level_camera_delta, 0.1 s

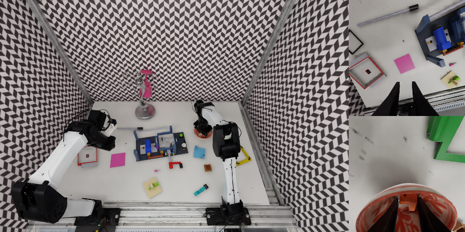R 174 852 554, 11 99 1, 65 -6 -76, 39. L -327 714 392, 6 97 25, 97 0 -25, 24. Camera 880, -1 77 63, 100 1 0

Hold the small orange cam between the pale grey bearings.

R501501504502499499501 L500500500500500500501
